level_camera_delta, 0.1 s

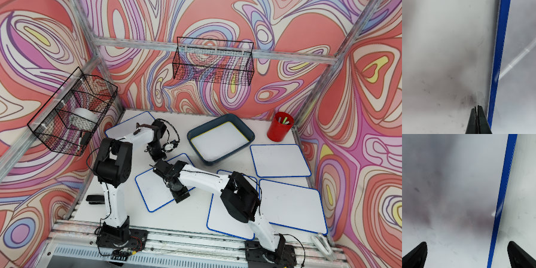R -95 848 341, -10 98 15, 52 18 -84, 90. L -201 858 504, 0 100 1, 53 0 -84, 0. Camera 881, 2 78 63, 100 -3 0

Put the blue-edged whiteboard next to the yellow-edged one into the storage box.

R504519498499500498501 L499512501499500501500
